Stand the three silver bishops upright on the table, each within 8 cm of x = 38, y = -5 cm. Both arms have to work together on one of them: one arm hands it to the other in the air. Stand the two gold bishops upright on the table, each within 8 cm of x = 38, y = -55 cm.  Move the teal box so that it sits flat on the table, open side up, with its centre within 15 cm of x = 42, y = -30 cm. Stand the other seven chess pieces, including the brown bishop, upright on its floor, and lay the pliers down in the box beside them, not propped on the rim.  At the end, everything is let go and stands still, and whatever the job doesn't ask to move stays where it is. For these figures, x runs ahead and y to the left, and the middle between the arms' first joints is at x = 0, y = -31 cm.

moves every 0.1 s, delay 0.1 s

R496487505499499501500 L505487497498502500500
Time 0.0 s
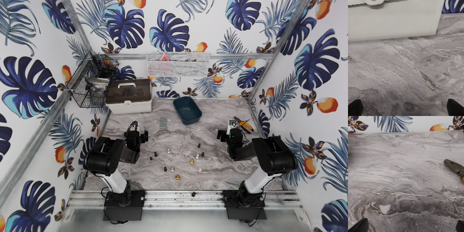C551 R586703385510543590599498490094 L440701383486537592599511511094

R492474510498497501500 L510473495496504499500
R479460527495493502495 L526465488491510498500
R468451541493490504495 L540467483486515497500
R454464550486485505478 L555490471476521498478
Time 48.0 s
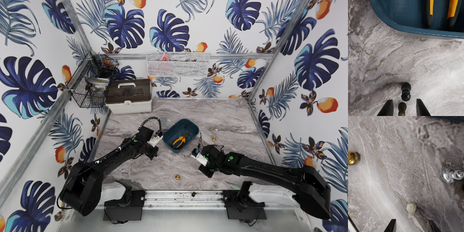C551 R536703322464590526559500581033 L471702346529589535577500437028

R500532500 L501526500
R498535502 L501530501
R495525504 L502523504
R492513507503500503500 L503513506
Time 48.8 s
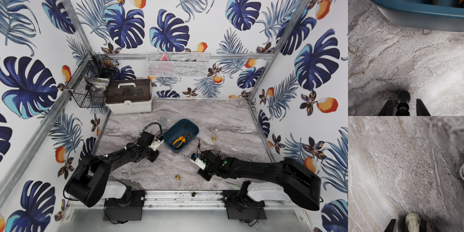C551 R536716322465590525558500581033 L472712346529589535577499436028

L499502501
L499503500
R500501500 L499503500
L499502500
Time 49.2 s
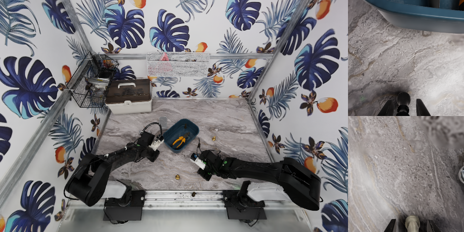C551 R536716322465590526558500581033 L472712346530589535577499436028

R501501500500500500467 L499501500500500500473
R501501500500500500467 L499500500500500500473
R500500500500500500486 L500500499500500500489
R500500500500500500490 L500500499500500500490
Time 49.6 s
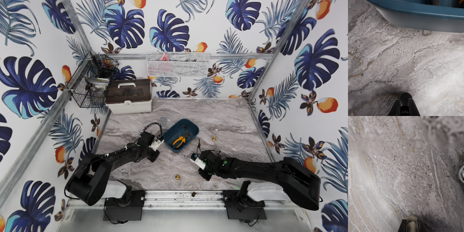C551 R536716322465590526559500581011 L472713346530589534577499436011

R500500500500500500490 L500500499500500500490
R500500500500500500490 L499500500500499500490
R500492500 L499490500
R500483500 L499480500
R500472500 L500467499
R498462501 L501455503
R497455502 L507447506501501500490
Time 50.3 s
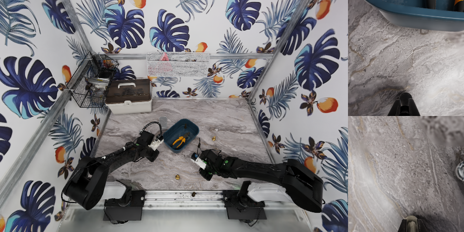C551 R536711322465590526559500581011 L472706346530589535577499436011

R500453499 L511447506
R503453497 L527450514497505502490
R505453496498500497490 L541453521497508502490
R506457495498500497490 L555465531496510502490
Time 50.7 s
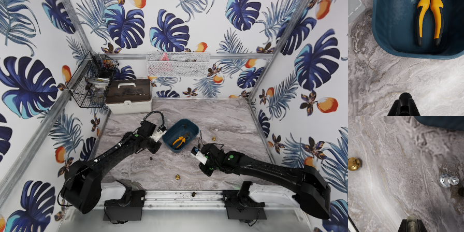C551 R534697323463589527559500581011 L481689353533588535572500431011

R506460495498500497490 L562474536497511502490
R507469494 L567484539497512502490
R506475495 L570490541498514502490
R506484496 L571493541499515501490
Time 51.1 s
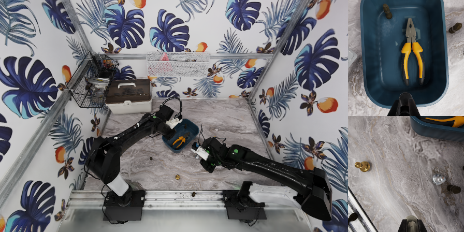C551 R535687323465590526559500581011 L503683367536589529563500422011

R504488497 L571494540499516501490
R502490498 L565501536499515501490
R500489499 L559508531499514501490
R499496500 L540522518497511502490
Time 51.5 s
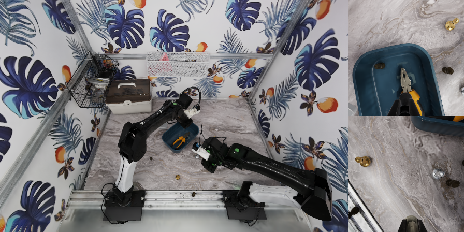C551 R536687322467591524559500581011 L527682383541587525551501414011

R499504501502501502490 L526530509497508503490
R498512501502501502490 L511530500497505503490
R499520501 L506524498498503502490
R499518501 L505515499
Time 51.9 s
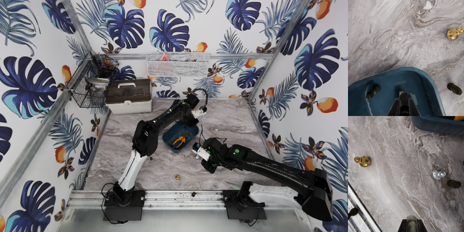C551 R536690322467591524559500581011 L532691386540589520546500411011

R497513502 L505513499
R496506503502501502490 L505510499
R497503502 L505507499
R498501502 L505504500
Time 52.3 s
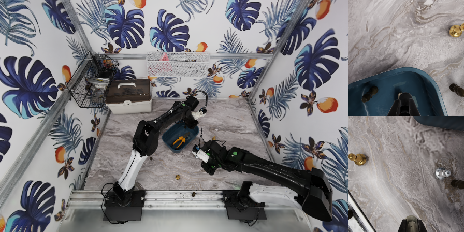C551 R536693322466591525559500581011 L532694386540589520545500411011

R499502501 L505503499
R500502500 L503504499
R500503500 L502504499
R500503500 L501503500
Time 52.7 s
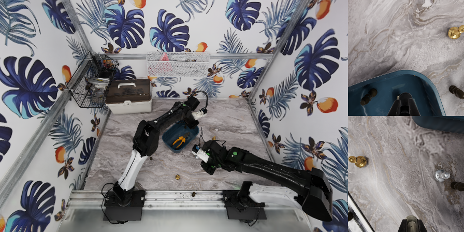C551 R536693322465590525559500581011 L533694385541589520544500410011

hold
hold
L500498501
L500498501
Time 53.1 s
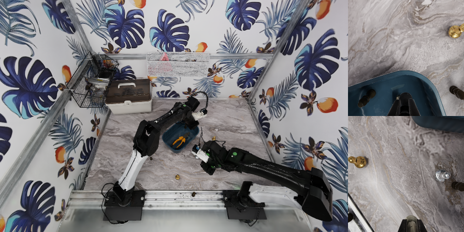C551 R536694322465590526559500581011 L533695385540589519544499410011

L500498501
L500498501
L500498501
L500498501
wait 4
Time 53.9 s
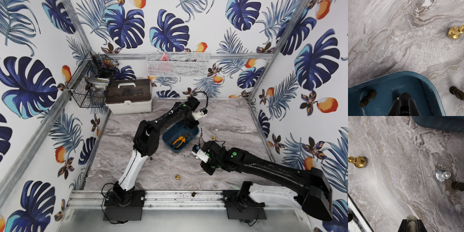C551 R536694322465590526559500581011 L534695386541589520544500410011

hold
L500508499
L500516499
L500529498
L500539497
L501539498
L503535501
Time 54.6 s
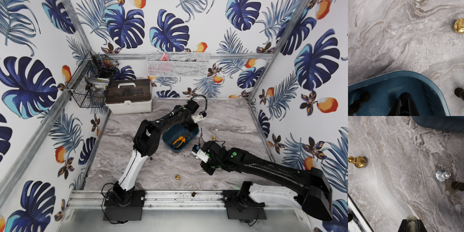C551 R536694322465590526559500581011 L533703385540590518544499410011

L504526502
L504519502
L503512501
L502508500
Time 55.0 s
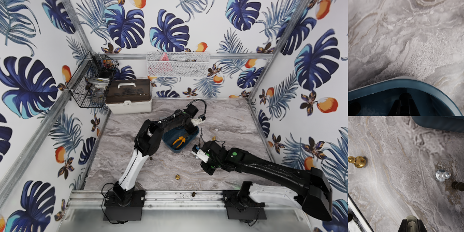C551 R536694322466590526559500581011 L533710385540589519544499410011

L501507498
L500507497
L499508497
L499507497
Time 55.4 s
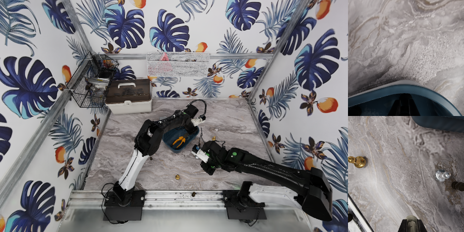C551 R536694322466590526559500581011 L534711385541589520544500410011

L500504498
hold
L500501500500500500514
L499501500500500500514
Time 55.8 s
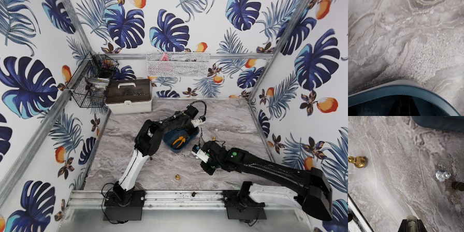C551 R536694322466590526559500581011 L534712385541589520544500410012

L499501500500500500512
hold
hold
hold
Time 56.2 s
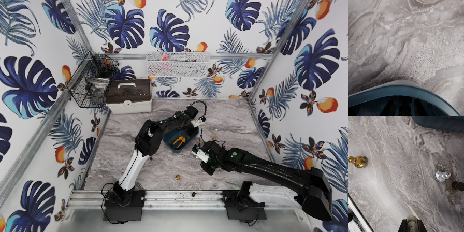C551 R536694322466590525559500581011 L534712385541589519544499410024

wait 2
R503493502 L499484501
R506486504500502500490 L499470500
R513483513500506501490 L499458500
R517479522501509502490 L501446502
R519481532502512502490 L494442497501497499500
R517484535502513502490 L487441492501495499500
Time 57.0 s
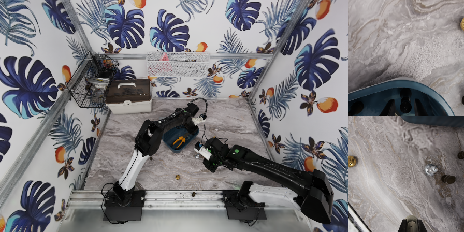C551 R542692327470591528567499574011 L534704385540589519544499410024

R511487539502513502490 L468448479501488498500
R506490543501513502490 L454453472503481497500
R497490549502513503490 L439466464503474496500
R490487554504514504490 L437473468507469494500
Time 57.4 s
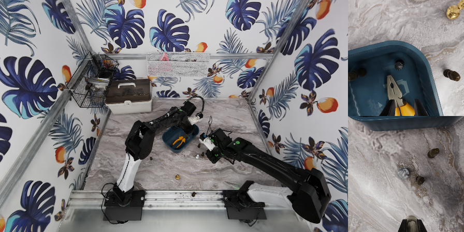C551 R546692337476592530577499564011 L524696376537591520552498414024

R482486559505515504490 L436479471509466493505
R478485564505517504490 L434482474510464493505
R473485569505518504490 L433481477511463493500
R469485571505519504490 L432482477511462493500
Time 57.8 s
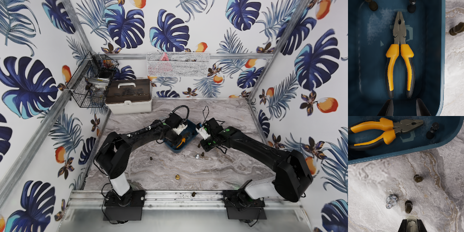C551 R539691356480592533585499553011 L500695358530590533576499435028

R463485573505520503490 L430484475511462494500
R459486574505520503490 L429487473510462495500
R458488570503520502490 L432495473509464496500
R459490562502518501490 L434502474507466497500
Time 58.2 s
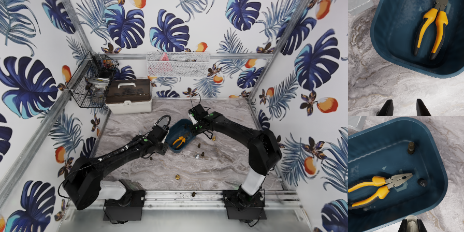C551 R526689380484590540593500537011 L479693346521585549593499463028

R470503543500514500490 L447513481505473499500
R482515527500511499490 L460519487503479500500
R496525510498508498490 L476519496502486501500
R500527505499505499490 L487515502503490500500
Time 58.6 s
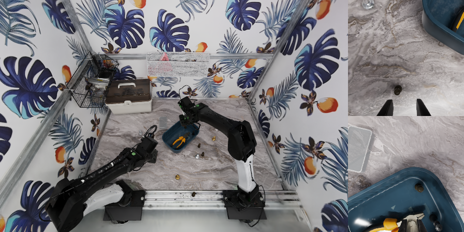C551 R517693391489590541596500527011 L466700339510585552598500481028

R500519505501503500490 L494506508505493499500
R500514505502503501490 L496503509506494499500
R499508506502502501490 L497498508505495499500
R499504507502502501490 L497496507505496499500
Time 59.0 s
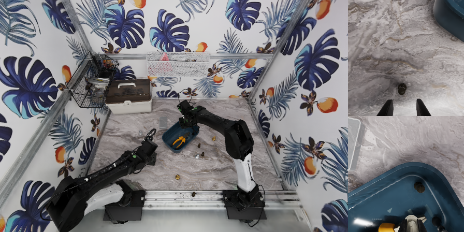C551 R517697391489591541597500525011 L465704339509584553599499484028

R499503506 L497494506504496499500
R500504505 L496495505504496500500
R501504504 L495495505503496500500
R501504504 L495495504503496500500
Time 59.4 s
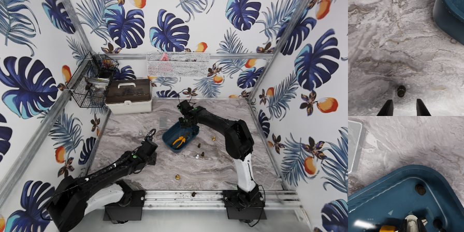C551 R517697392489590542597500525011 L466704340509584554599499485028

R501504503 L496496504503497500500
R501502503 L497496503502498500500
R501500502 L498497502
R501498502 L499499501
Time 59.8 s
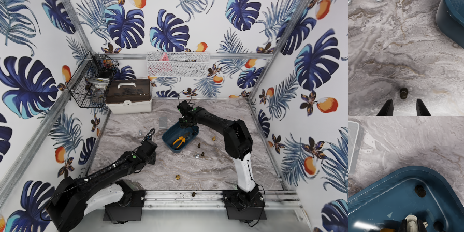C551 R517699392490590542597500524011 L465703341508582556599499487028

R501498501
R500498501
R500498501
R500498501
R500498501
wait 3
R499506500 L500506500
R499514501 L500512500
R499527501 L500521500
R501539499 L500528500
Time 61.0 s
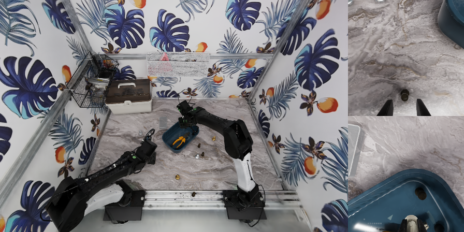C551 R516700393489589543597501524011 L464705341507582556599499488028

R501545498 L501528501
R501542499 L503524503
R499529501 L505515504503501498500
R499519501 L505509505503501498500
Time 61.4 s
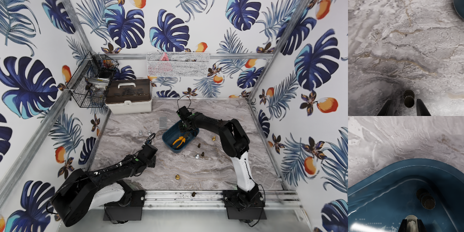C551 R517712392490591541597500524011 L463714340506584554599501489028

R499510501 L505504505503501498500
R500508500 L504503503
R501508498 L502503501
R502509497 L501503499
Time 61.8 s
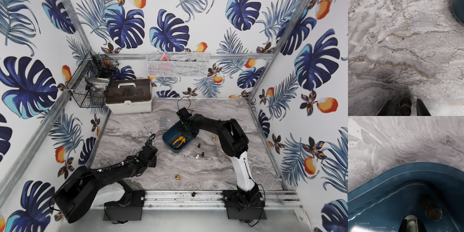C551 R516713394489589543597501524011 L464714342508582557599499489028

R503510496 L500504498
R503510496 L500504498
R503509496 L500504498
R502506497 L500502499
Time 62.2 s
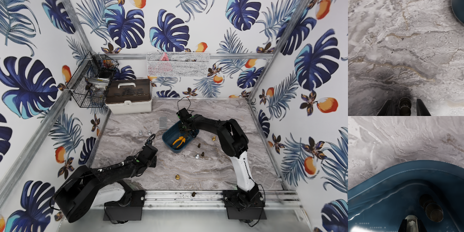C551 R516715393489590542597500524011 L464715341507582557599499489028

R501502499500500499516 L500501499499501501472
R500499500500500500516 L500501499500501500472
R500499501501500500513 L501500499500501500489
L501500499500501500492
